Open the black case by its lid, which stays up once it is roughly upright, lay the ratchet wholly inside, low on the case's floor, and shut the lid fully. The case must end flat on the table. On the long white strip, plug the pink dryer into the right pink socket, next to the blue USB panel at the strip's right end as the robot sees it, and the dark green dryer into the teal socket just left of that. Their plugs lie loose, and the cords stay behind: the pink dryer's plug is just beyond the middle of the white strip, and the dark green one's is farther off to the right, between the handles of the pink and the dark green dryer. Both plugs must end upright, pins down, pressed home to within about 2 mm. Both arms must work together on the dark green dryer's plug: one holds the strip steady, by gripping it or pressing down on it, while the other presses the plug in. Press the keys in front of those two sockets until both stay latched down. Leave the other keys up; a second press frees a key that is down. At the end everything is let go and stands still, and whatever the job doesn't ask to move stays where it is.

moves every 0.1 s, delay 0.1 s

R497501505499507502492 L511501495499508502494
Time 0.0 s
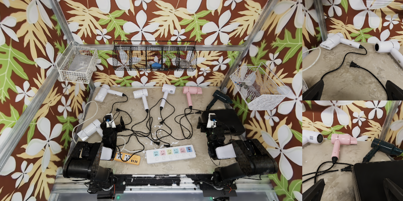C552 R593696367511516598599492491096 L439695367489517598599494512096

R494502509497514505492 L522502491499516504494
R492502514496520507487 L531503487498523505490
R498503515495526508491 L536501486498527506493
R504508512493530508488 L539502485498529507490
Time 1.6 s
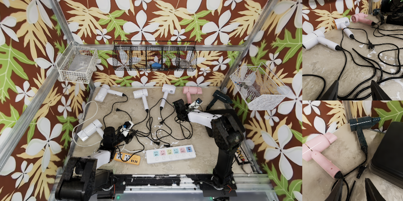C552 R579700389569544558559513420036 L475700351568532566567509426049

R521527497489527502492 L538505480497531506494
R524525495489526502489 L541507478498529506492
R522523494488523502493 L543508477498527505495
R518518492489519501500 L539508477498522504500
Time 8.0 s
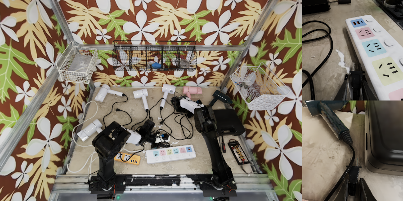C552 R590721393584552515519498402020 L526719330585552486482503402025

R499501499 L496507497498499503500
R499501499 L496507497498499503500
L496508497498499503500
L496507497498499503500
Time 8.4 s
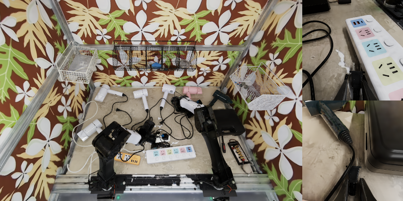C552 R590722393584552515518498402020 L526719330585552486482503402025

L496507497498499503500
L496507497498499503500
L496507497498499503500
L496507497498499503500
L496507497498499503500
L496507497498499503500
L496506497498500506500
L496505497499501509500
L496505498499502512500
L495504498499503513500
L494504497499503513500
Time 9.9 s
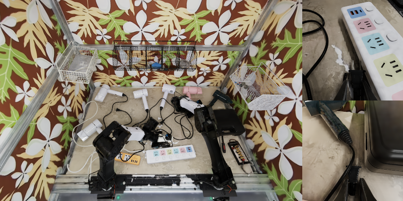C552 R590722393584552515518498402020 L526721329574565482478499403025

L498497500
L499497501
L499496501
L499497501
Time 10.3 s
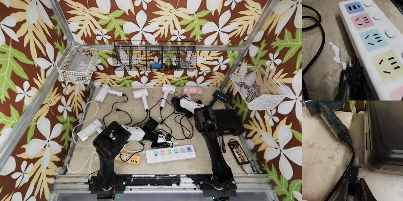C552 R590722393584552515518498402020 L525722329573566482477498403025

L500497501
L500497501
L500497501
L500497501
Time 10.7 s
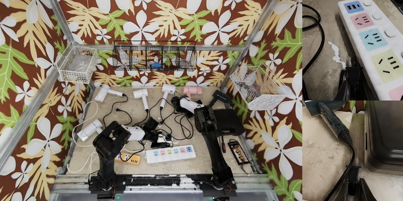C552 R590722393584552515518498402020 L525722329572566481477498403025

L501497501
L501497501
L502497502
L502497501
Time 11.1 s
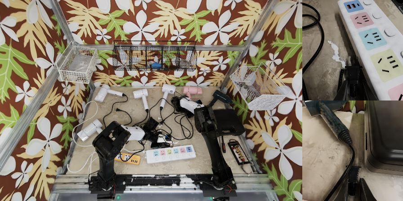C552 R590722393584552515518498402020 L525722329572567481477498403025

L502497502
L502497501
L501498501
L501498501
L501498501
L501498501
L501498501
L501498501
L501498501
L501498501
R500500500500500500480 L503498502
R500500499500500500480 L504498502
R500500500500500500488 L504498502
R500501500500500501488 L504498502
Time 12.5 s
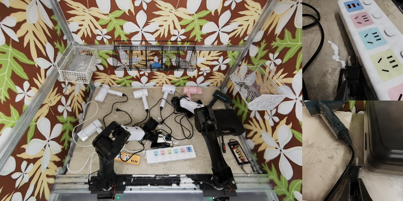C552 R590722393584552514518498402013 L525722329572567481477498403025

R500501500500500501488 L504498502501500499476
L504498502501500499476
L504498502501500499483
L504498502501500499483
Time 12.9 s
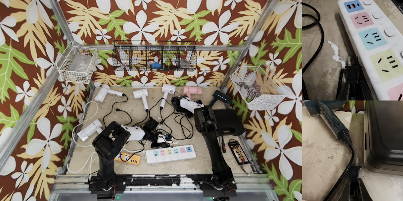C552 R590722393584552514518498402013 L525722329572567481477498403018

L503498503501500499483
R496499499500498500490 L502498503
R492498497 L501500502
R490497495499497500490
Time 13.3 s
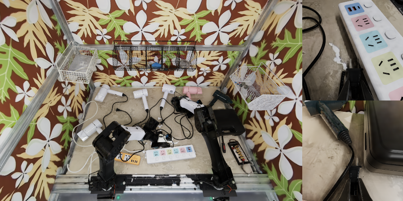C552 R590721393584552514519497402013 L526721329572567482477499403018

R487495495500496501490
R483492494500496501490 L500491501
R480488495501495502490 L499481502
R480480496503495502490 L499472503
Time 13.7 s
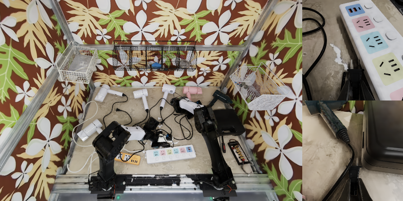C552 R589721391584551515520496402013 L526720330572567482477499403018

R481472497505495503490 L498466503
R484469500507496503490 L497475500
R490466504508497502490 L495488497
R494464508510498501490 L493499494497501502490
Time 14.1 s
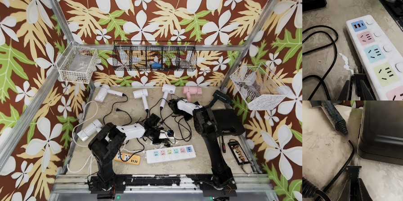C552 R584721388582555517524494403013 L528711332574566483477502403018

R497463509510498500490 L494501495497501502490
R497462509510498499490 L495500496
R497462509510497498490 L496499497
R497463508510497498490 L497498498
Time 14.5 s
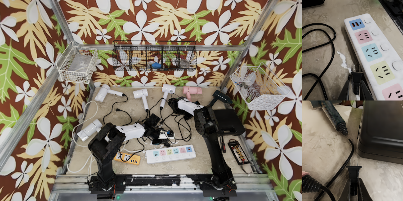C552 R583718387580557517524496403013 L527712331572567482477499403018

R498465508510497498490 L498497499
R498467509510498498490 L499497500
R498469511510498497490 L500496500
R498470511510498497490 L501497500
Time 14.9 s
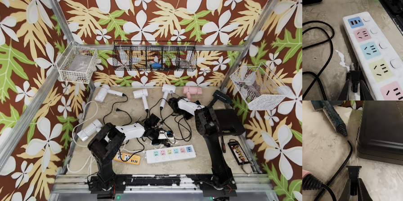C552 R583717387580557518525496403013 L526712330571567481476498403018

R498470511510498497490 L501498500
R499470511510498497490
R500472511509498497490
R501477510508499497490
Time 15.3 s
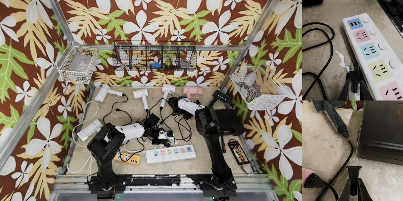C552 R582714387580557520525499403013 L526712330572567481476498403018

R501485508505499497490
R501494504503500498490
hold
hold
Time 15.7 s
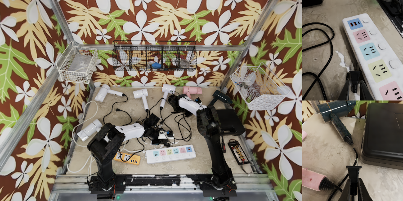C552 R582709390581554524526504404013 L526712330572567481476498403018

R500502499
R500503499
R500503499
R500502499
R500502499
R500503499
R500502499
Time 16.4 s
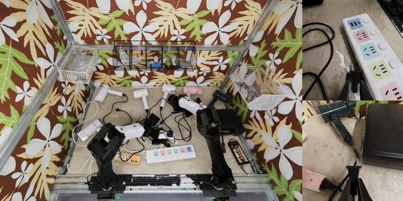C552 R582709390581554524526505404013 L526711330572567481476498403018

R500502499
R500502499
R500502499
R500502499
R500502499
R500502499
R500502499 L498508498
R500502499 L497514497
R500502499 L496516496
R500502499 L494521494498499502490
R500502499 L493524493497499503490
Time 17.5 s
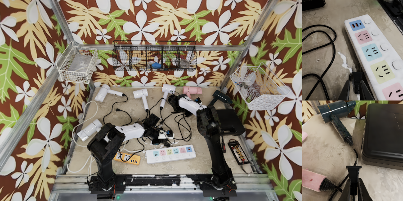C552 R582709390581554524526505404013 L527711331573566482476501403018

R500502499 L493525493497499503490
R500502499 L493525493496499503490
R500502499 L493524494497499503490
R500502499 L494522494497499503490
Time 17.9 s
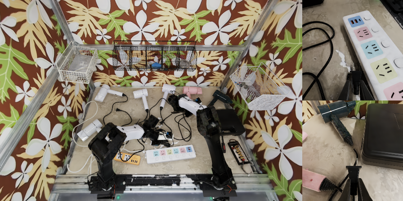C552 R582709390581554524526505404013 L526715330574565483476502403018

L494523494497499503490
L494523494496499504490
L494521494496499504490
L494519493496499504490
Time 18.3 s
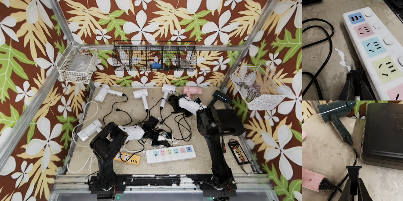C552 R582709390581554524526504404013 L526717331574565483476502403018

L494516493496499504490
L494516493496499504490
L493517493496499504490
L493516493496499504490
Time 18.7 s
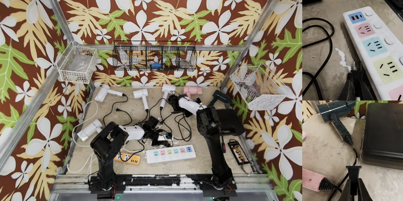C552 R582709390581554524526504404013 L526717331574565483476502403018

L494514493496500504490
L496508496498500502490
L498504498
L498502499
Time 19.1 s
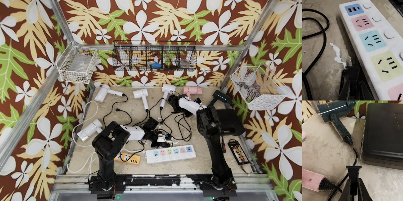C552 R582709390581554524526504404013 L525721329573566481476499403018

hold
hold
hold
L500501500500500501514
L500501500500500501508
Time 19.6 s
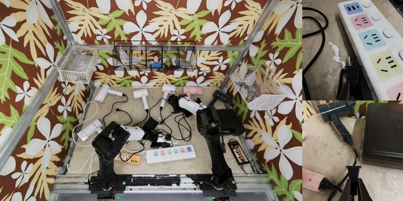C552 R582709390581554524526504404013 L525721329572566481476498403018

L500500500500500501506
hold
hold
hold
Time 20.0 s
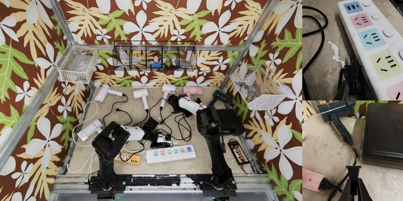C552 R582709390581554524526504404013 L525721329572567481477498403026

hold
L501499501
L502499501
L503497501
L504495501501500501500
L505496500
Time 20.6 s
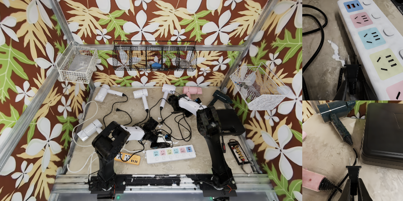C552 R582709390581554524526504404013 L524721329571567481477497403026

L506498500
L505499498
L504499498
L503499499
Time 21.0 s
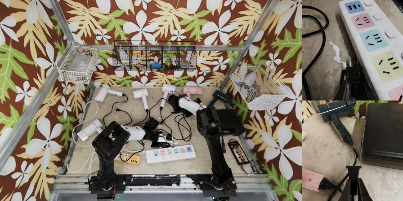C552 R582709390581554524526504404013 L525721329571568482477498403026

L503499499
L503498499
L503498499
L503498500
L502499500
hold
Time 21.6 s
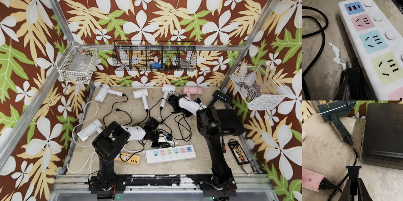C552 R582709390581554524526504404013 L526721329571568482477498403026

hold
hold
L500500501501500500475
L500500500501500500475
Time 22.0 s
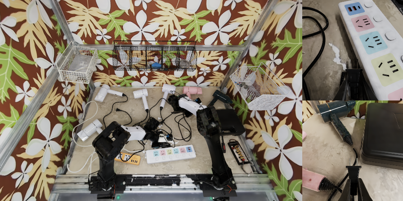C552 R582709390581554524526504404013 L526721329571568482477498403026

L500500500500500500488
L500500500500500500488
L500500500500500500488
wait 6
L499490501
L499480503
L499470504
L499462505
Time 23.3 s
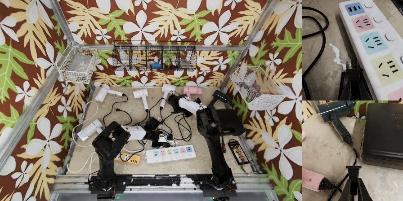C552 R582709390581554524526504404013 L526720329570569481477497403013

L498468503
L497480500
L496491497
L496494497
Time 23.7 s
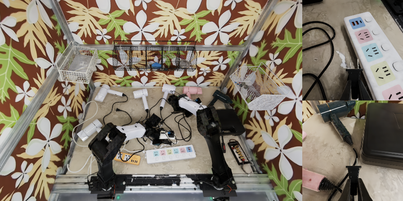C552 R582709390581554524526504404013 L527713330571568482477498403013

L497493499
L497493500
L498492500
L499493501
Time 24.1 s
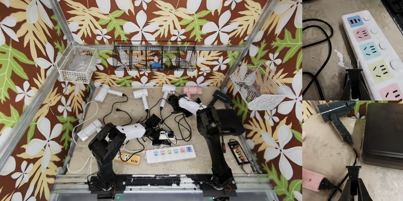C552 R582709390581554524526504404013 L526713329570569481477497403013

L499495501
L500498501
hold
hold
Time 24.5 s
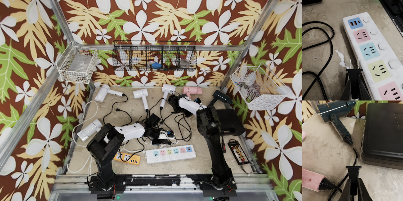C552 R582709390581554524526504404013 L526711330570569482477498403013

hold
R505490491500495499490 L501497499503503503490
R510480482500489499490 L502496497507506506490
R513466477501486499490 L503494497510508509490
R511446485507483501490 L502496495513508511490
R509441491510482502490 L501498493513509513490
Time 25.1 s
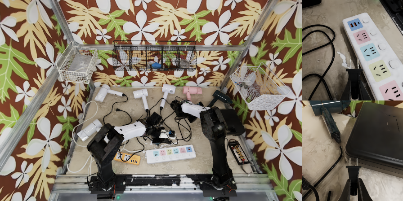C552 R586710380580554526534495406013 L527709330567572483472503404013

R512448488508482500490 L499500494513508514490
R514454487507482499490 L498500496513508515490
R516457487506482498490 L497500496514508515490
R516458488506483499490 L496501495513508515490
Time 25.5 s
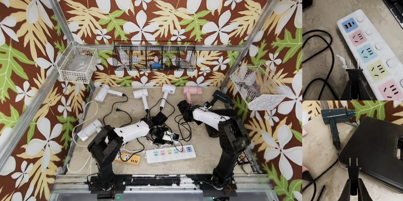C552 R590697371573554542551498414013 L529706329558580486463511408013

R521461489506483500490 L496501495513508515490
R524465488506483500490 L496501496514508515490
R525469487505483500490 L497501497514507515490
R526472489505483500490 L496502497514507515490
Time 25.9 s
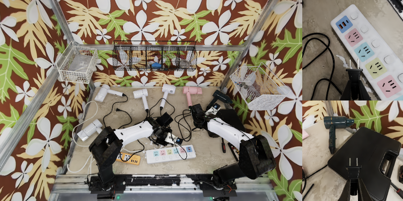C552 R599690363567553552563496422013 L530704327548587492453518414013

R526474491505482501490 L496502498514507515490
R527477491505482501490 L496503499513507515490
R526476491506481500490 L497504499513507516490
R525476492506479500490 L497506499514508516490
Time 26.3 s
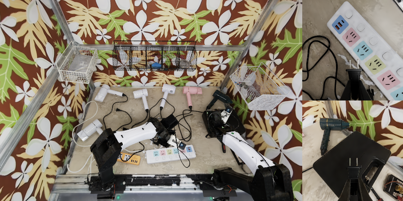C552 R611686355561554558571496429013 L531701326540592500444525421013

R523476493506479499490 L497509498513508517490
R523475493507477499490 L496511498513507518490
R521475494507476498490 L496510499514507518490
R520475493507475498490 L496509499514507517490
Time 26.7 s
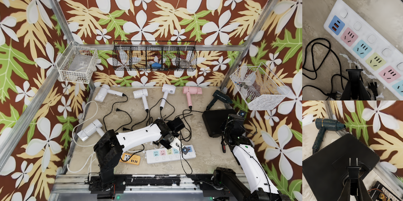C552 R624684347554556563577497437013 L532699325530595509434528430013

R505477502507478497490 L497508499516508518490
R492481509507481497490 L499507499518509520490
R484481514507484497490 L502507498519510521490
R490481511508489497490 L502508498520511522490
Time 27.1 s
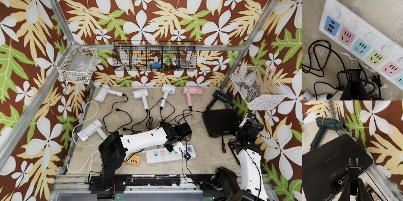C552 R630682344545557569584498446013 L534698323520596521424528441013

R494480509508493497490 L501509498521511522490
R496480508508495496490 L501509499522511523490
R498480507508497496490 L503509499522511523490
R501483505507498497490 L504508499523511522490
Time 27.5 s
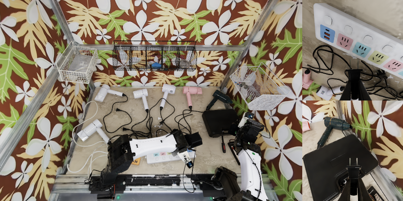C552 R628681345540555573588499452013 L538698320509593535413525457013

R501489504505499498490 L504508500523511522490
R501494503 L503508500523511522490
R501497501 L504507500524511522490
L504506500524512522490
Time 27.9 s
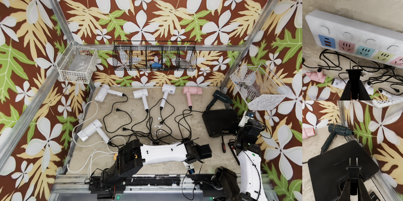C552 R627678346540551576589499454013 L542699318502587549406518470013

L505506500524512523490
L506505500524512522490
L506506502519508518490
L504506503514505513490
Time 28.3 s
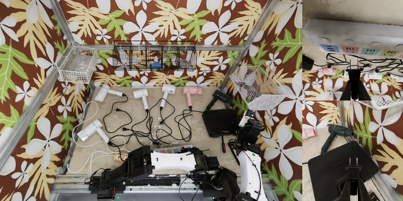C552 R628678347540550577589499454013 L547701315495575566401506486013

L503505505510503510490
L499504505508502508490
L500507503507501507490
L501510502507501508490
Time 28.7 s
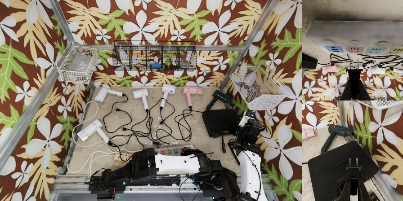C552 R628678347540550577589499454013 L549701316495572570401504489013

L503511502506501507490
L503512502506501507490
L499510501506501507490
L498508501506501507490
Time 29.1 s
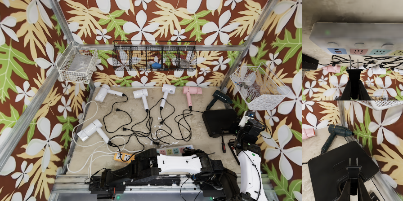C552 R628678347540550577589499454013 L551702316494571570401503489013

L496508501506501507490
L496507501506501507490
L496508501506501507490
L496508501506501507490
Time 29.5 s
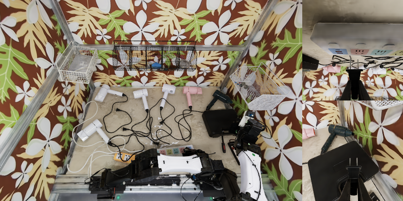C552 R628678347540550577589499454013 L551702316494571570401503489013

L496507500505501506490
L497503500503501503490
L498499501
L498498501
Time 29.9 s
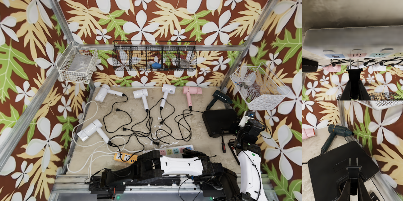C552 R628678347540550577589499454013 L551704316491568573400498490013

L498500501
hold
hold
L500498500
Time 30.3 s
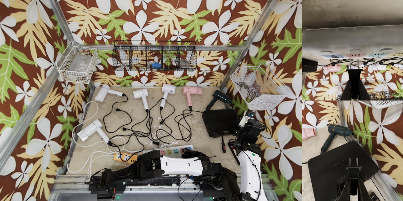C552 R628678346540551576589499454013 L550705316491567574401497490013

L502497500
L502496500
L502496500
L501497500
L501497500
L501497500
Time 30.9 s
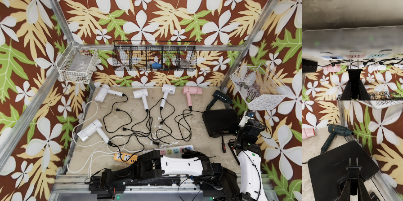C552 R628678346540551576589499454013 L550705316491567574401497490013

L500497500
L500497500
hold
hold
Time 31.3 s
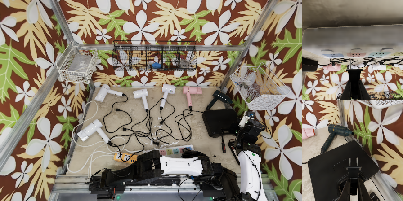C552 R628678346540551576589499454013 L551704316491567574400498490013

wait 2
L499503501500499501490
L498505501500499502490
L497507502
L497508502500499504490
L497508502500499504490
L497508501500499503490
L498508501500499503490
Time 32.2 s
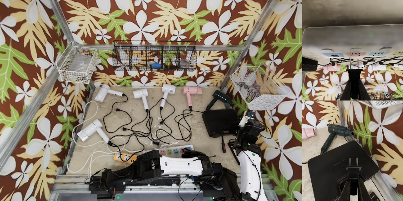C552 R628678346540551576589499454013 L550704316491567574401498490013

L498509501500500503490
L498508502500500503490
L498508501
L498508501
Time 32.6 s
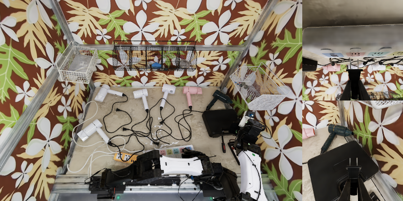C552 R628678346540551576589499454013 L550704316491567574401498490013

L499507501
L499504501
hold
hold
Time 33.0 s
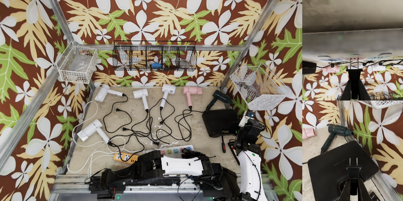C552 R628678346540551576589499454013 L550706317489567573401496490013

hold
hold
L499499501
L499499502
L499499502
L499499501
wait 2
